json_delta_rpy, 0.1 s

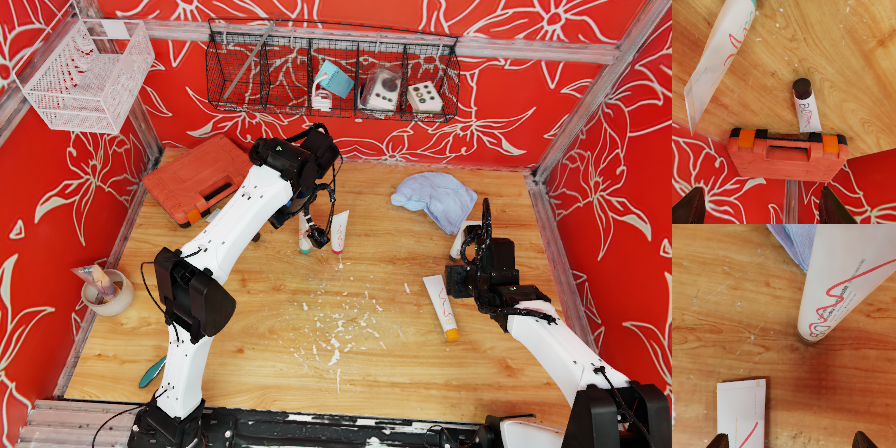R 341 -263 95, 63 4 -77, 12 -99 5, 66. L 411 147 204, 35 27 -90, -72 69 -8, 61. Camera -85 25 883, 56 1 -83, 5 -100 3

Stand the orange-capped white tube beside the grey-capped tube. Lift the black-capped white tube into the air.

{"right": {"position": {"x": -3.0, "y": 2.2, "z": -0.6}, "rotation": {"roll": -0.3, "pitch": 3.0, "yaw": 0.4}, "grip": 0.71}, "left": {"position": {"x": 3.7, "y": 11.8, "z": -7.3}, "rotation": {"roll": -1.2, "pitch": 1.5, "yaw": 1.2}, "grip": 0.64}}
